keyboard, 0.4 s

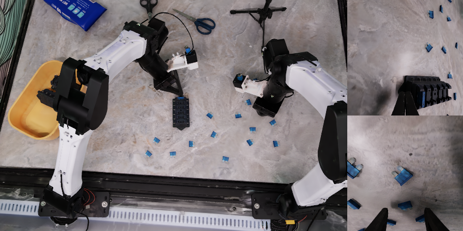R 256 822 294, 2 100 -3, 50 2 87, 47. L -6 813 342, 58 72 -38, 11 -53 -84, 0. Camera 845, -3 95 31, 100 3 0

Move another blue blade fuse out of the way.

R> a3 f2 w2 k2 q6 l7 x6
